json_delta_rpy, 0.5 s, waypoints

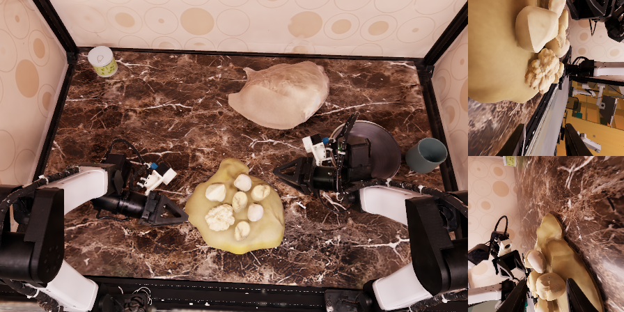R 309 -118 78, 26 87 -41, -7 -41 -91, 43. L 199 130 84, -19 -91 -36, -11 -35 93, 41. Camera -2 8 866, 42 -1 -91, -1 -100 0

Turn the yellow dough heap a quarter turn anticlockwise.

{"right": {"position": {"x": -39.8, "y": -21.2, "z": -5.6}, "rotation": {"roll": -6.3, "pitch": -16.5, "yaw": 10.7}}, "left": {"position": {"x": 41.2, "y": 18.4, "z": -14.2}, "rotation": {"roll": 3.0, "pitch": -0.4, "yaw": -2.3}}}
